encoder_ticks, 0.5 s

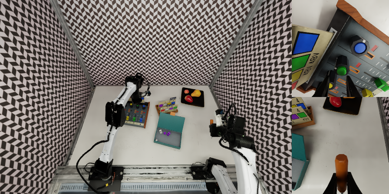R joints -17 39 43 -53 -12 -14, 214 -333 184, 65 0 -76, 0 -100 0, 15. L joints -20 140 138 -82 -1 49, 464 138 98, 8 -2 -100, -94 -35 -7, 27. Camera -123 71 879, 64 0 -77, -1 -100 0
1854,2497,2540,1444,1913,1894,15,1823,3644,3620,1112,2032,2608,27

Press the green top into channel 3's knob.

1854,2497,2540,1444,1913,1894,0,1823,3641,3620,1112,2032,2608,0
